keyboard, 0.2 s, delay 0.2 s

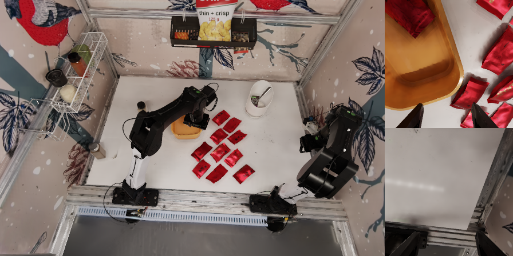R 505 816 371, 0 100 -1, 99 1 12, 61. L 22 857 512, 3 100 6, 95 -1 -32, 54. Camera 974, 0 86 51, 100 0 0

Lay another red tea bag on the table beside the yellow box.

R> x1 L> a3 r1 w24 i1 q8 l1 z5
